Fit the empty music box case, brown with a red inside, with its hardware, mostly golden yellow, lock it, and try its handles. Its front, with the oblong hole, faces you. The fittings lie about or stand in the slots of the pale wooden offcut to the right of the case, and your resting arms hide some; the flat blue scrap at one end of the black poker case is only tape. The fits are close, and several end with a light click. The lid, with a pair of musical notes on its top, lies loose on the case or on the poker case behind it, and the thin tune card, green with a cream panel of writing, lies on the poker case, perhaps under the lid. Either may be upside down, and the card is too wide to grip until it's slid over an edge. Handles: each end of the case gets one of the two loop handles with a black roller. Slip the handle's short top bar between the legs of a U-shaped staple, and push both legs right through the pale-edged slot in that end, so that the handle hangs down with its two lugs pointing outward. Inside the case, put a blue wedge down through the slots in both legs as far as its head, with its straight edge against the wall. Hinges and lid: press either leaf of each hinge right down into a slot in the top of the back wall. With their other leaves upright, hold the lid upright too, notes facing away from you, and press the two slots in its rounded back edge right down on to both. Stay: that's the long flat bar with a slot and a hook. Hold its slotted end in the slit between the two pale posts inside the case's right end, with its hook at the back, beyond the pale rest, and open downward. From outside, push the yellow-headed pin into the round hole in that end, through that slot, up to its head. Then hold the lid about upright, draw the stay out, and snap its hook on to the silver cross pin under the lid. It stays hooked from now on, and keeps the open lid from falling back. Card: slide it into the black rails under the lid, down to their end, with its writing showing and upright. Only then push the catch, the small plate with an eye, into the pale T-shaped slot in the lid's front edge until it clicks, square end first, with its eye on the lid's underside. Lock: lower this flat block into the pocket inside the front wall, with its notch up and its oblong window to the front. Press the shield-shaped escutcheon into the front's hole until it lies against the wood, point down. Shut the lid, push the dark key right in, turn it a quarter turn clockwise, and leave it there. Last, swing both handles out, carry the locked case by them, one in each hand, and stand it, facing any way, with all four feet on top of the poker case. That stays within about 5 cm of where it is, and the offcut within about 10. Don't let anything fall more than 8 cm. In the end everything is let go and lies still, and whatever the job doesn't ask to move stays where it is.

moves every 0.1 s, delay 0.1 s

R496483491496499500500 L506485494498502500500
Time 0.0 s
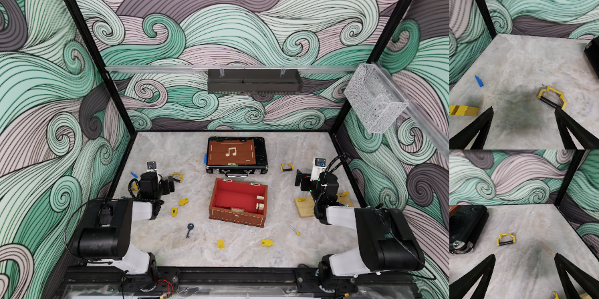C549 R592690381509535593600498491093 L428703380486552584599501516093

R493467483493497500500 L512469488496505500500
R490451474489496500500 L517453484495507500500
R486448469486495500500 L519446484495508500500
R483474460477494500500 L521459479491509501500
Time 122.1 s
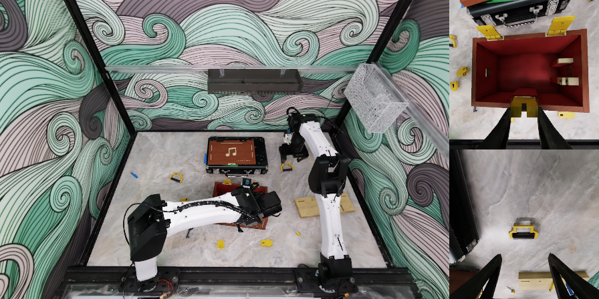C549 R578703403500600499599500510073 L515688333496589546599511488039

L501501499
hold
L501501499
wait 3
L499502501499500496490
L498504502499499491490
L498507503498499489490
L498509502497499490490
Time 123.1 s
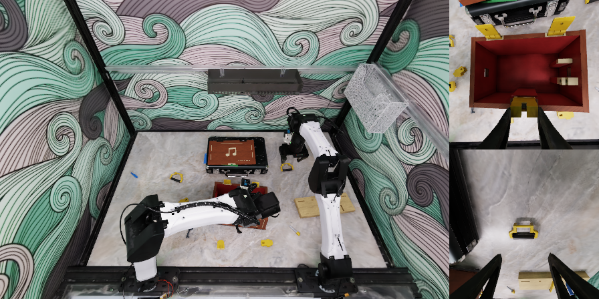C549 R578703403500600499599500510073 L515688333499588547599507488039

L499508501497500493490
L500510501498500496490
L500512501498500498490
L500515501
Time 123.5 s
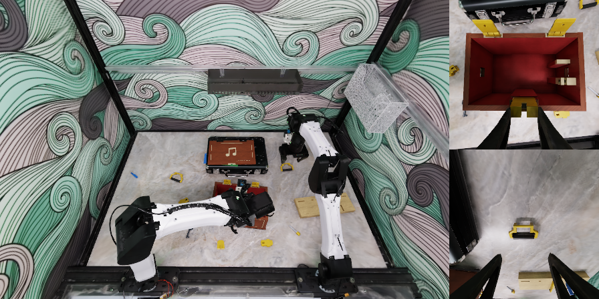C549 R578703403500600499599500510073 L514689333505588547599500488039

L500515501
L500515501497500500490
L500515501497500500490
L500515501497500500490
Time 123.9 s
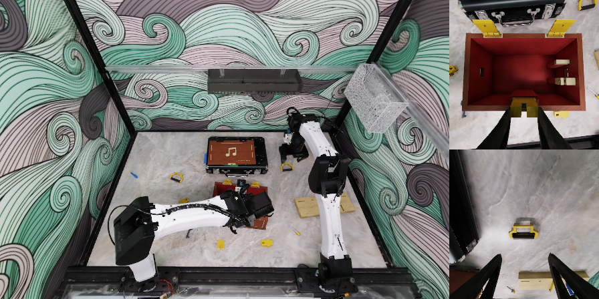C549 R578703403500600499599500510073 L514689333506588547599499488039

L500515501497500500490
L500515501497500500490
L500515501497500500490
L500515501497500500490
L500515501497500500490
L500515501496500501490
L500515501496500501490
L500515501496500501490
L500515501496500501490
L500515501496500501490
L500512501496500501490
L500510501495500501490
L500507502494500501490
L500505502493500502490
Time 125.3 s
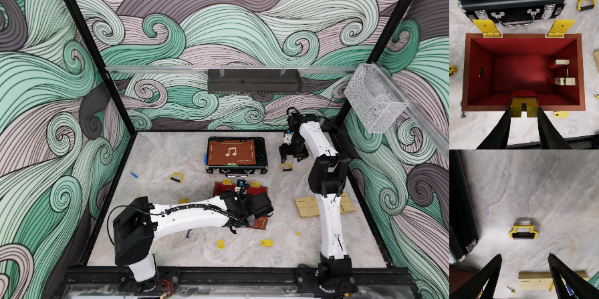C549 R578703403500600499599500510073 L514689333506588547599499488039

L500502501493500502490
L500494501495500502490
L499489502
L498489503
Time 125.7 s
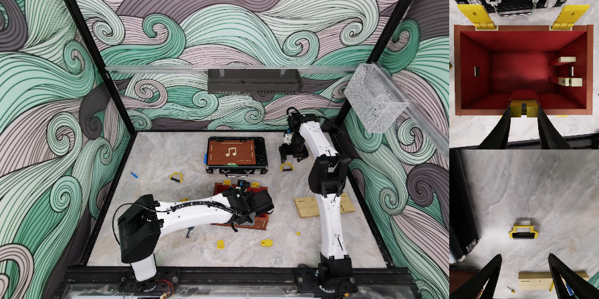C549 R578703403500600499599500510073 L515692333505591540599500489039

L497494505
L498497505
L498500504
L499503503
L498503504
L498506504
L498508504
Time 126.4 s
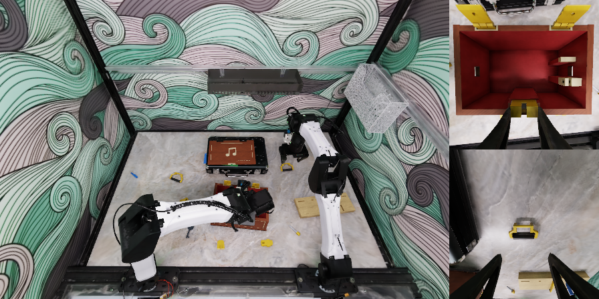C549 R578703403500600499599500510073 L515692332505592539599499489039

L498508504
L498506504
L498505504
L498504504
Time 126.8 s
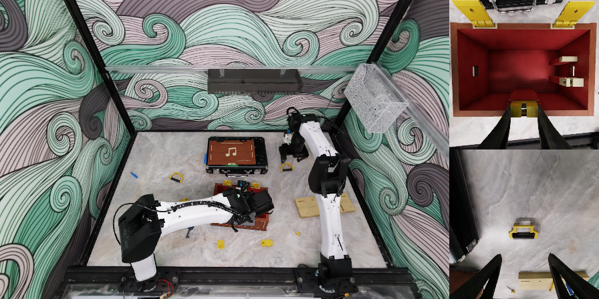C549 R578703403500600499599500510073 L515693332505592539599499489039

L498504504
L498504504
L498504503
L499504503
L499504502
L499504503
L499504502
L499504502
L499504502
L499504502
L499504503501501501516
L499504503501501501516
L499504503501501501515
L494505501
L493505501
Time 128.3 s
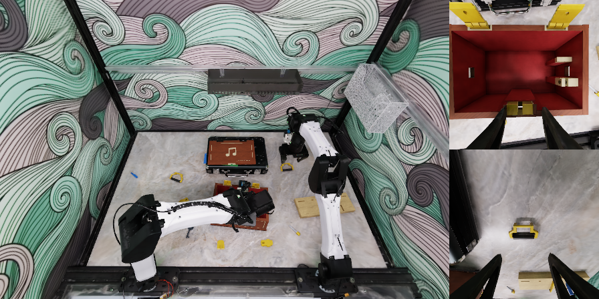C549 R578703403500600499599500510073 L516692332508591540599497487054

L493505501
L493496501
L493487501
L493479501
L493470501
L495472503
L494479503
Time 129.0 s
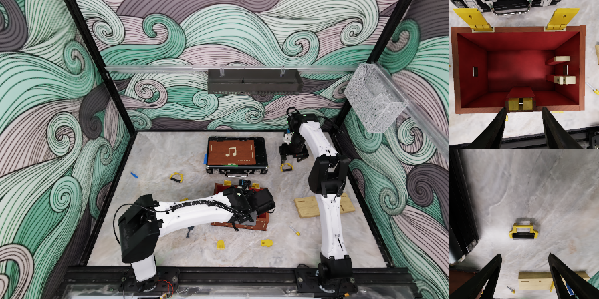C549 R578703403500600499599500510073 L516689332507592539599498487054

L492487502
L492488502
L494487503
L496488504
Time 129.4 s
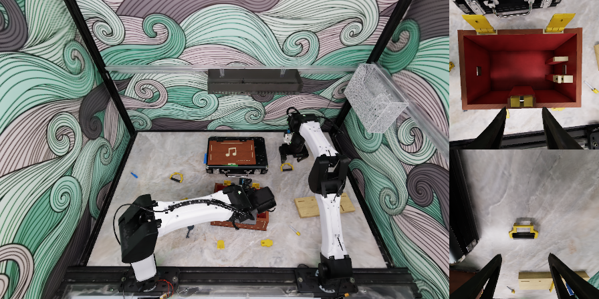C549 R578703403500600499599500510073 L515688332505592538599500487054

L497490504
L497493504
L497494504
L498494503
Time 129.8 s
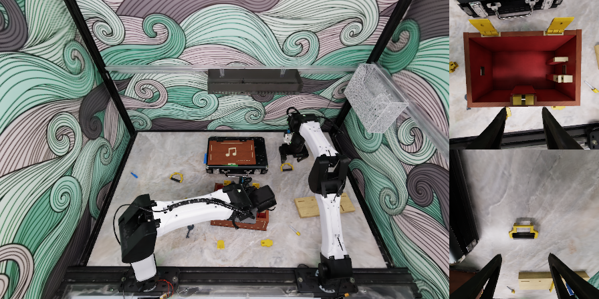C549 R578703403500600499599500510073 L515687332504592538599501487054

L500495502
L501496501
L501498501
hold
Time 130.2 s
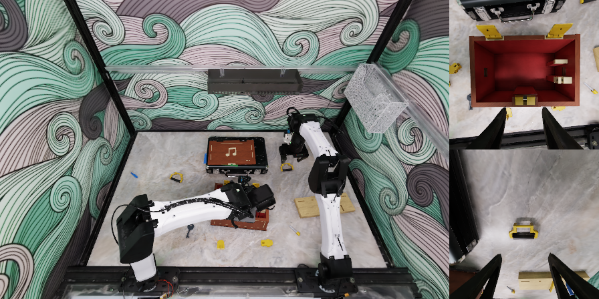C549 R578703403500600499599500510073 L514685333504592540599501488054

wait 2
L492495502494498504500
L482491504489496509500
L468493505485495511496
L456506501481496514500
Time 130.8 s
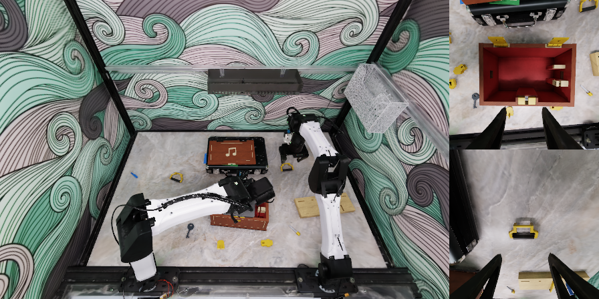C549 R578703403500600499599500510073 L513679336504592539600500491054

L452517494480498515500
L453517492480499513500
L455516491481500509500
L456515492482500507500
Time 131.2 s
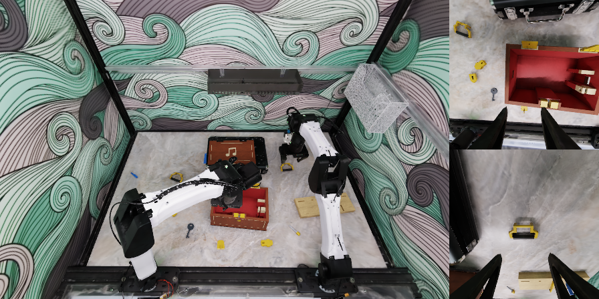C549 R578703403500600499599500510073 L500680340492596527600509497051

L453516491482500506500
L454515492483501504500
L457515491483501503500
L458516492483501501494
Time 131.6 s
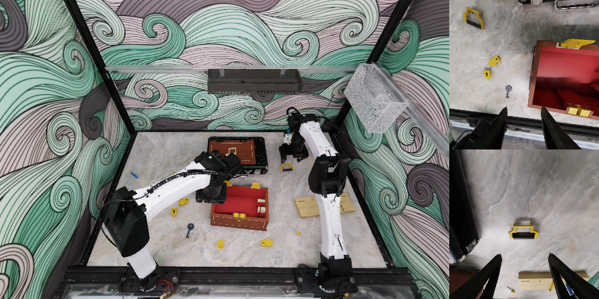C549 R578703403500600499599500510073 L485682342486598514599514499051

L459517492483501500494
L461518492483501500500
L462520492483501499500
L464521492483501497500
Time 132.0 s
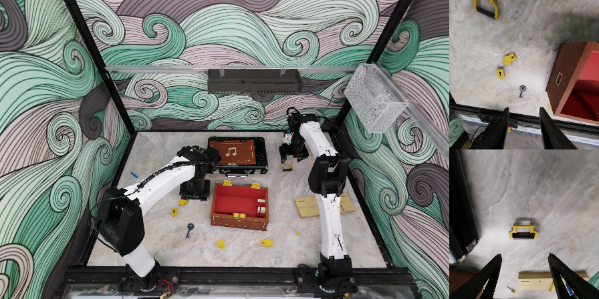C549 R578703403500600499599500510073 L471685345485599503599515501046

L465522491483500496500
L467525492483500495500
L469528493483500493500
L474530493483500493500
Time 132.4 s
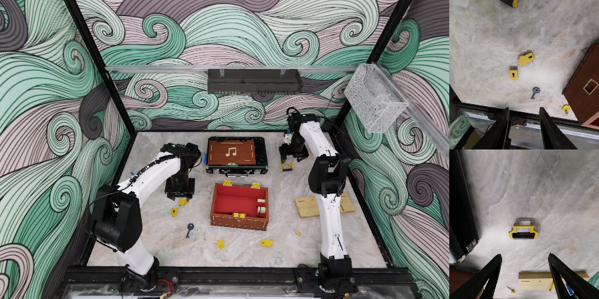C549 R578703403500600499599500510073 L457689346488599492599513504046

L480534492482499492500
L489533491483500491500
L494531490485500491500
L498525490488500492500
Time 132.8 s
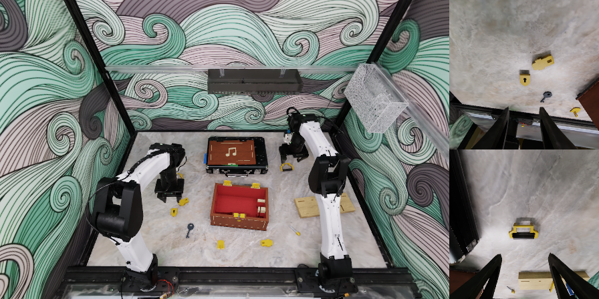C549 R578703403500600499599500510073 L448696347492598481599509506046

L502523489489499493500
L504522489490499494500
L505522488490499494500
L505522487491499495500
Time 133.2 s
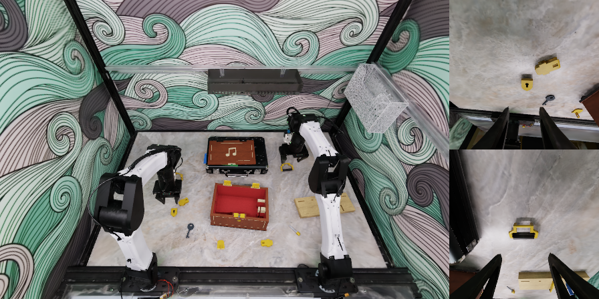C549 R578703403500600499599500510073 L446700348496597477600506506046

L505521488491498495500
L505520488491498495500
L504520488491498495500
L505517487491498495500
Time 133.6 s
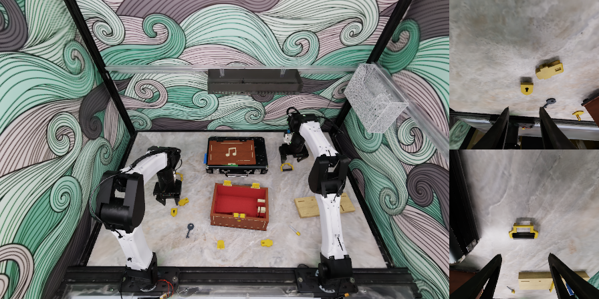C549 R578703403500600499599500510073 L446703348498597476600504506046

L505514486492499496500
L506512486492499496500
L506512486492499497500
L506511486492499497500
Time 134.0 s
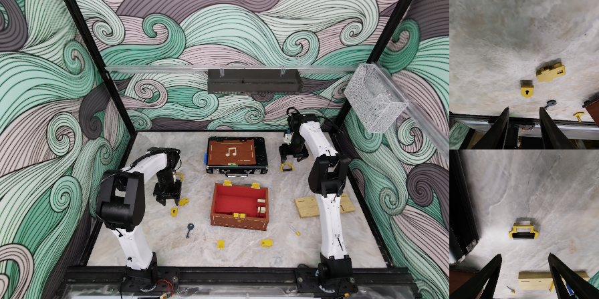C549 R578703403500600499599500510073 L446704348499597475600503506046

L506511486492499497500
L505509487493499497500
L504505491495499498500
L502501496
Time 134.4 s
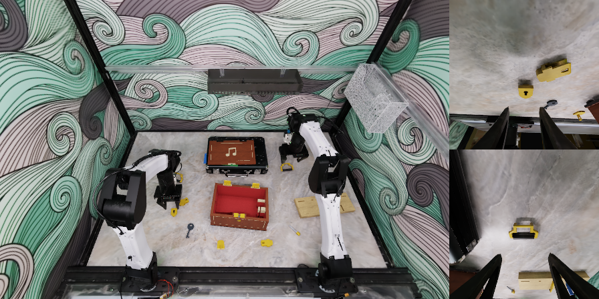C549 R578703403500600499599500510073 L447707346501595470600501507046

L501500498
L500499498
L500499498
hold
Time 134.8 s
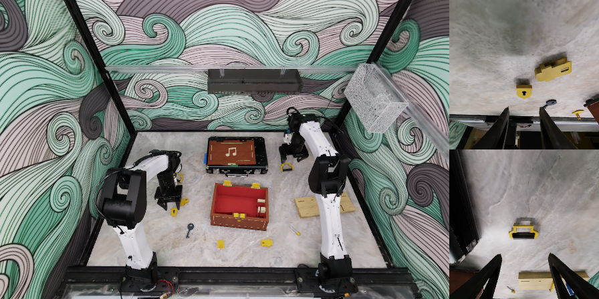C549 R578703403500600499599500510073 L447707345502595469600500507046

hold
hold
hold
hold
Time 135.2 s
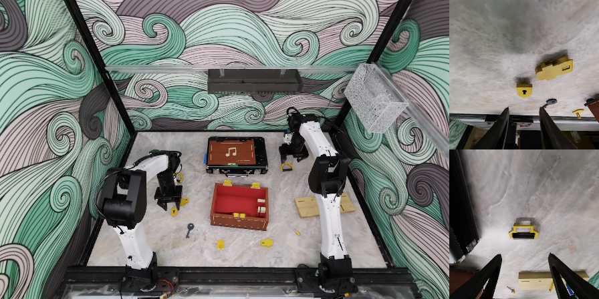C549 R578703403500600499599500510073 L447707345502595468600501507046

hold
L500506502
L501510502
L502513503
L501515503
L501514503
L501513504503499500500
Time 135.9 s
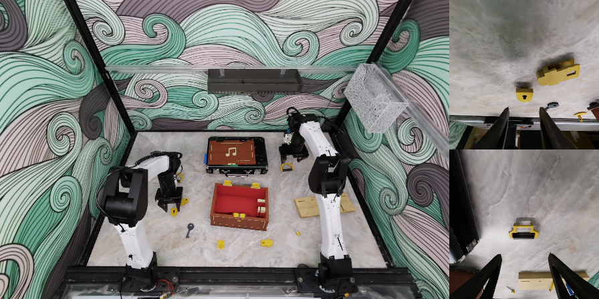C549 R578703403500600499599500510073 L447710344502594467600501507046

L501512504503499500500
L501512504
L501511504
L501509504
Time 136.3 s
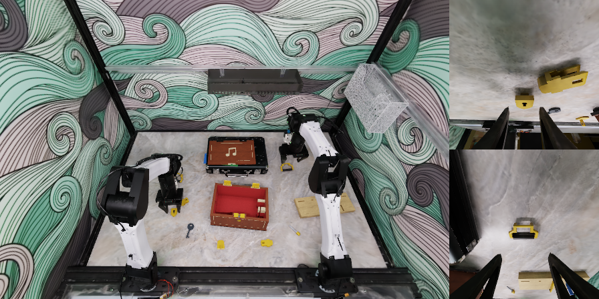C549 R578703403500600499599500510073 L447713344502595468600501507046

L501506504
L501504503
L501503502
L501503502
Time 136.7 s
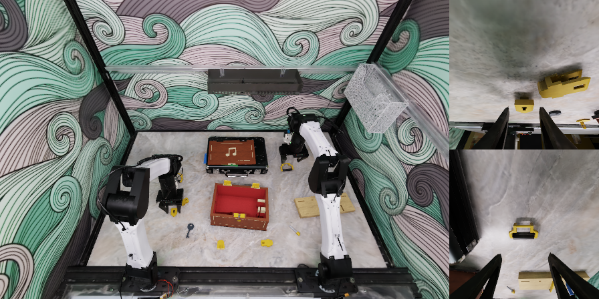C549 R578703403500600499599500510073 L447714345502595468600501508046

L501503501
L501502501
hold
hold
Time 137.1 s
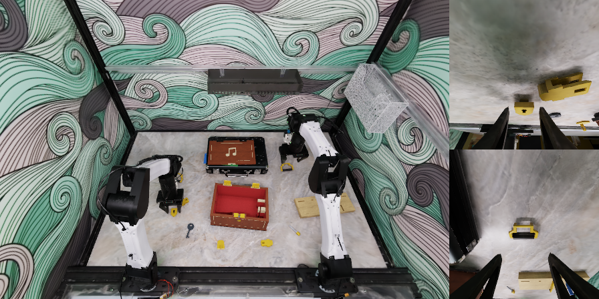C549 R578703403500600499599500510073 L447715345502595469600501508046

hold
L500500500500501500460
L500500500500501500460
L500500500500500500475
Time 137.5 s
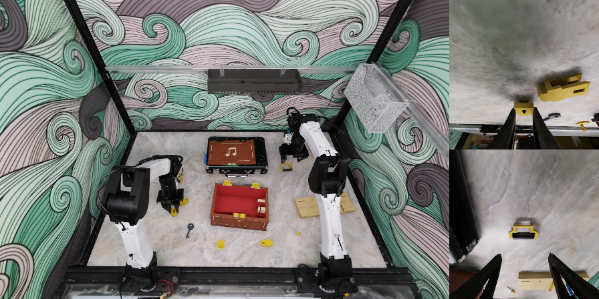C549 R578703403500600499599500510073 L447715345502595469600501508025

L500500499500500500476
L500500499500500500476
L500500500500500500476
L500495499
L500490499
L500485499
L500480500
L500481502
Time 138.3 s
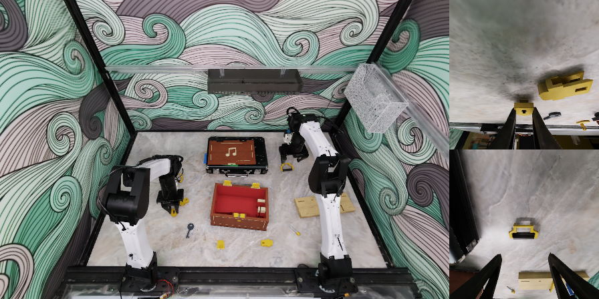C549 R578703403500600499599500510074 L447714344502595468600501508025

L500483504
L500486504
L500487504
L500487505503500499490
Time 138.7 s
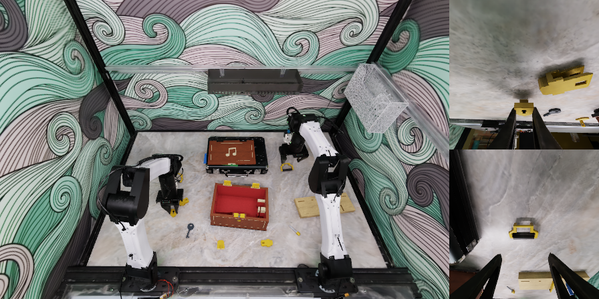C549 R578703403500600499599500510074 L447713344502594466600501508025

L500487505503500499490
L500489505503500499490
L500493503
L500497501
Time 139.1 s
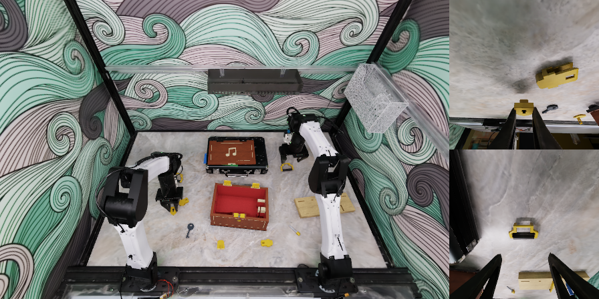C549 R578703403500600499599500510074 L448710345502595469600501508025

hold
hold
hold
hold
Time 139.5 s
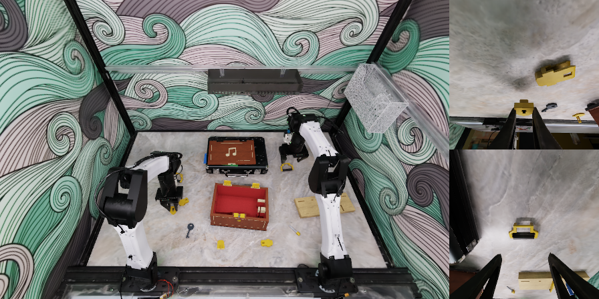C549 R578703403500600499599500510074 L448710345502595469600501508025

hold
L503498495504504507490
L505495489507507514490
L509492479511509519490
L509492472514508522490
L509494469516505521490
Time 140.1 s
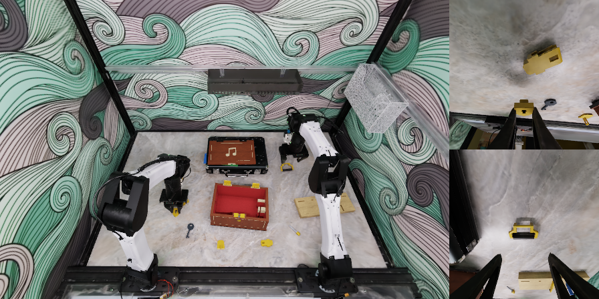C549 R578703403500600499599500510074 L452707340491596475600509498025

L510496469518502520490
L507499477516500516490
L509500478517498514490
L512500477518498513490
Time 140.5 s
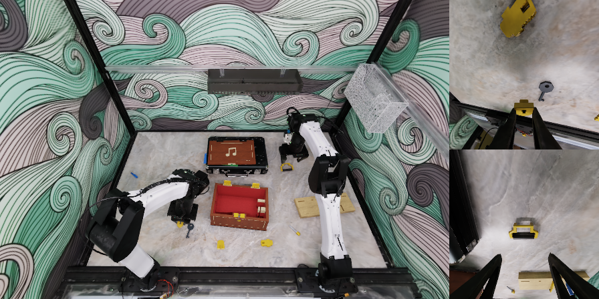C549 R578703403500600499599500510074 L458704329474596491596525490025

L512499475519498512490
L516498475520499510490
L516498475521497510490
L513498478520497509490
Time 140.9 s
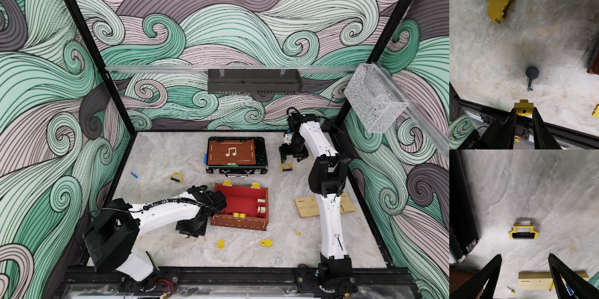C549 R578703403500600499599500510074 L466703320467594508593534488025

L515498479522497508490
L518498482524496508490
L516498489522496507490
L524496493524498504490
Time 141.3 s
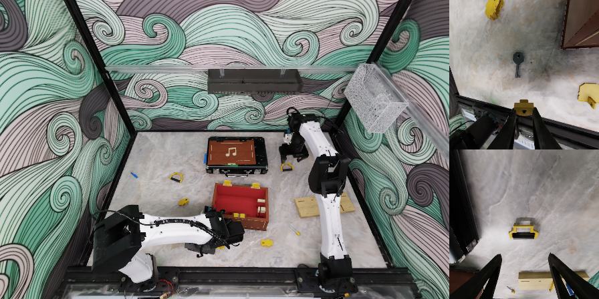C549 R578703403500600499599500510074 L475703310463589525591541490025

L527494497527499502490
L520495501523499502490
L523496504525501500490
L525494509527501499490
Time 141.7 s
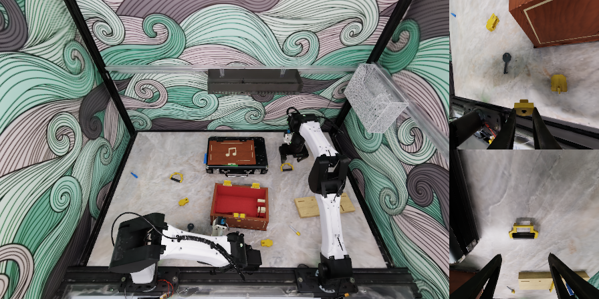C549 R578703403500600499599500510074 L485703305464583542591542495025

L532494514530504497490
L536494517531506495490
L534494524531506492490
L535493527531507489490
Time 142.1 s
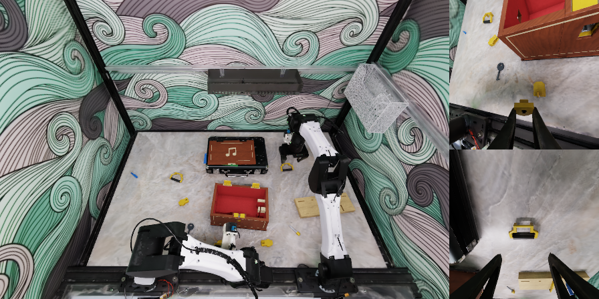C549 R578703403500600499599500510074 L495702306469573561592539500025

L535494529530509487490
L534494530529510485490
L526495524523507489490
L521497523522507488490
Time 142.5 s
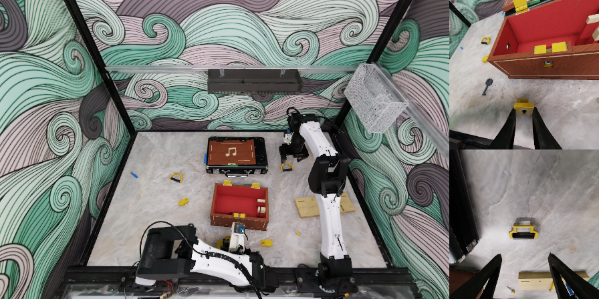C549 R578703403500600499599500510074 L504701313482561577596527501025

L518499522522508489490
L514500518519507491490
L514497517520508488490
L515495516521509485490
